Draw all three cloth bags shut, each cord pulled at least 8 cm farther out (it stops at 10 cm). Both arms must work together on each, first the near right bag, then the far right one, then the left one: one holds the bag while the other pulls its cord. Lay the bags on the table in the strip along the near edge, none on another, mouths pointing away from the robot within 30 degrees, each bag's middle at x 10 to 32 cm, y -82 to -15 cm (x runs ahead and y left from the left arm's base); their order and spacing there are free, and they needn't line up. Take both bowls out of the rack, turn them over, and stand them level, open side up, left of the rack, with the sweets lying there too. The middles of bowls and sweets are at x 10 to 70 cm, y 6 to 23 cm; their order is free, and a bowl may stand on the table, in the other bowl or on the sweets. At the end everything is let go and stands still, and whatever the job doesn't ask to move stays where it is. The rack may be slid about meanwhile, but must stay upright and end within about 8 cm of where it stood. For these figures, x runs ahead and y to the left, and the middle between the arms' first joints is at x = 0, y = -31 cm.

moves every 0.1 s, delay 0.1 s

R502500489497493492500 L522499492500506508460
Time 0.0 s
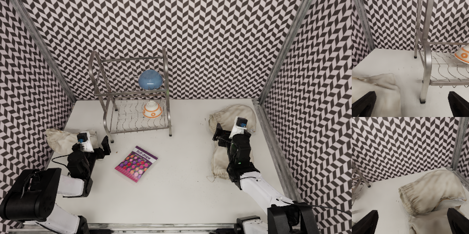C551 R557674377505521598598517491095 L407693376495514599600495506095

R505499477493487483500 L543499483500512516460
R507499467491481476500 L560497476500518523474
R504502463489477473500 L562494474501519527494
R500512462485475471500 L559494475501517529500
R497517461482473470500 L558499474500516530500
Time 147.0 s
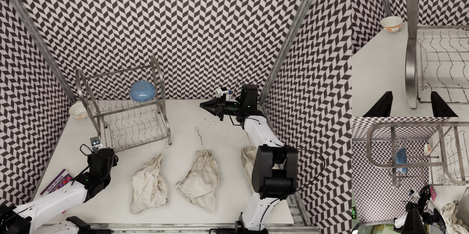C551 R524652388404510525509599495000 L418694359468544584594503535049

L512476466502500500540
L507472464502498501540
L506463471503500503526
L507455476504504505506
L510445483506508506500
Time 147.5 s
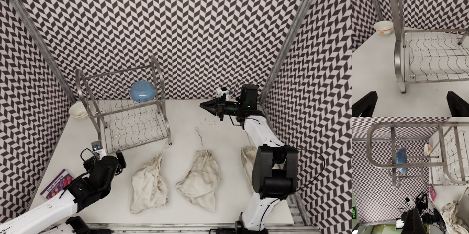C551 R524652388404510525509599495000 L428683349478542588597498525093

L512440487508510506500
L514439490508512507500
L515440492508514508500
L515439498506515507500
L515438503505517505500
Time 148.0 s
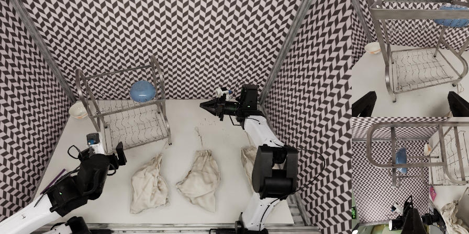C551 R524652388404510525509599495000 L437657346494531595600496508094

R492498511500501501500 L516438510503519502500
R484497523500502502500 L516439515501520501500
R478496535501504503500 L519452524497521499500
R473497542500504503500 L522463529495521498500
R473496543500505503500 L523481536492520495500
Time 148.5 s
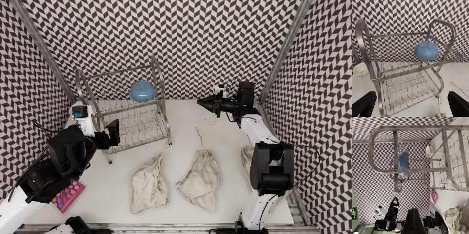C551 R521651392404509526508600496000 L439631351510524597599491492094

R475493544501506503500 L525492540491519493500
R476493543501506503500 L524499544490516491500
R475495543501506503500 L523500546490515488500
R474498543500506503500 L521494547491513486500
R474500543499507503500 L520492548491511485500
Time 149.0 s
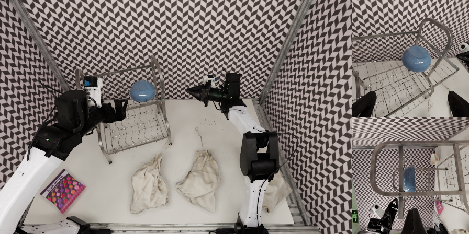C551 R509648408404505529504600498000 L445628374528537589595479479094

R474500543499506503500 L518497544488508484500
R474501542499506504500 L516503540486504483500
R475503531498503503500 L511510531483499483500
R475507520496501502500 L508515525481495483500
R474509508496497501500 L505518521478492484500
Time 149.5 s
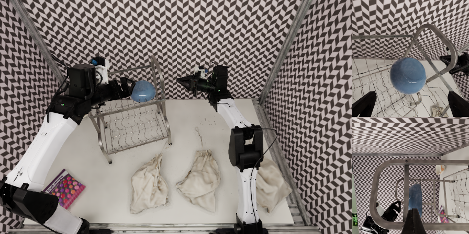C551 R499645421405500532501600501000 L451628393539544581588458480094

R472509501496495500500 L502521521477490484500
R471512498496493500500 L501523522475489484500
R470513496495492500500 L500527521474488484500
R479515499495494500500 L500529521473488484500
R488515501495496499500 L500531519473488485500
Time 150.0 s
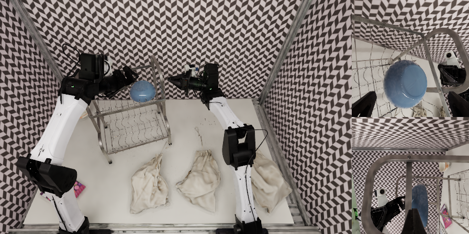C551 R489644420403499526500600502000 L452634404539556573579439505094

R495514503495499499500 L499525510479491489500
R498512504496500499500 L498520500485494494500
R498512504497500499500 L498515492489497497500
R498512504 L498506494495499499500
R498510504 L499503498
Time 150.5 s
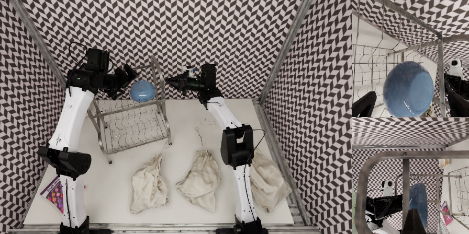C551 R487645420403500524500600499000 L453640408539565565571433524094

R498508503 L499505501
R499504501 L499505501
L499504501
R499497499 L499504501
R499498499 L499502501
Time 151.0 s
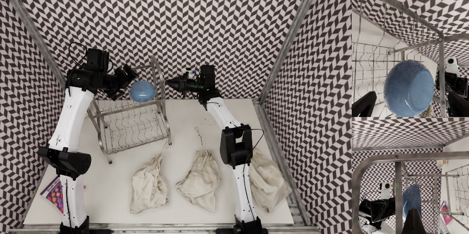C551 R487648421403502524501600496000 L452640407540566564570433525094

R499498499 L500502501
R499498499
R499497499 L500497501
R499498499 L500496501
R500498500 L500496501
R500498500 L500496501
R500498500 L500497501
R501498500 L500497500
R501498500 L500497500
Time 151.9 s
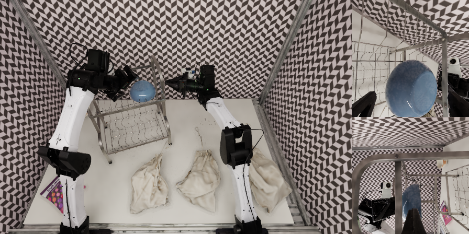C551 R487648420403502523501600497000 L452642407540567563570434526094

R500498500 L500498500
R500498500
R500498500
R494499495501494501500 L505504496500501501500
R487500490501488501500 L511509493499502502500
R481502485500483501500 L513512493499502503500
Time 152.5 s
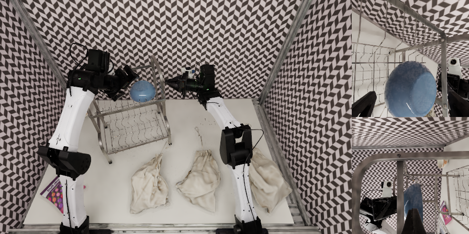C551 R487648420403501523501600498000 L452642408540566564570433526094

R477510483497480500500 L513506495501502504500
R483515486494485499500 L512503497502502503500
R491517492492490498500 L512507498501502503500
R498516496491495498500 L513509498
R501513500492498498500 L514511499
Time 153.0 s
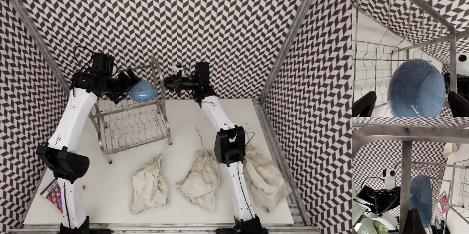C551 R480645415400499504499600504000 L453646407537569563573437526094

R501513501493499498500 L515513499
R501513502493499499500 L517515500
R501511502495500499500 L517515500498503500500
R501509502496500499500 L517515500498503499500
R497507501497500499500 L516515500497503499500
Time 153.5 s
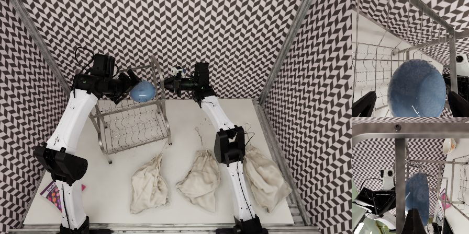C551 R480646415400500503500600500000 L454646407536568565574437525094

R491506499 L512513499497502499500
R487504497 L505510499497501500500
R484500495 L504510499497500500500
R481498494502499501500 L504509499
R481497495 L503508499
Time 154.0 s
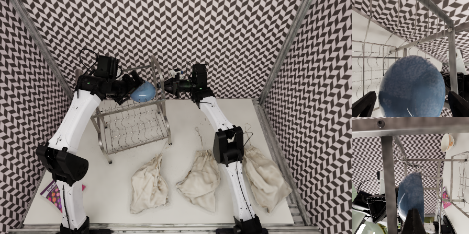C551 R477649414400501501501600496000 L457647407538567564574436523094

R487497498 L501508499
R491496499 L500507499
R491496498 L500507499
R491496498 L500507499
R491495498 L500504499498500500500
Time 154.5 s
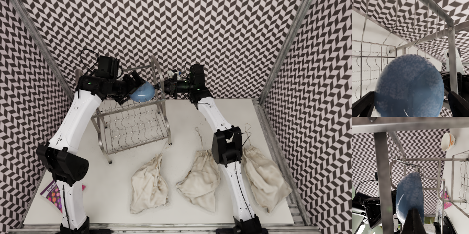C551 R476649414400501501501600496000 L458648407538567563573436523094

R491495497 L499500499498500498500
R492496497 L498497499499500497500
R493496496 L498494498499500496500
R494497495 L498491498500501495500
R494497495 L498489497501501494500
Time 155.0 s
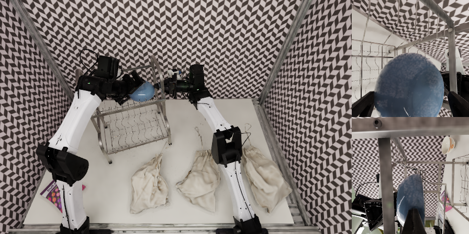C551 R475649415400500504500600497000 L458647407539567563572435524094

R495498494 L500487496502501491500
R495498495 L502486495503501490500
R496500495 L503484495505502488500
R496500495 L503483495505502487500
R496501495 L505482494505502486500
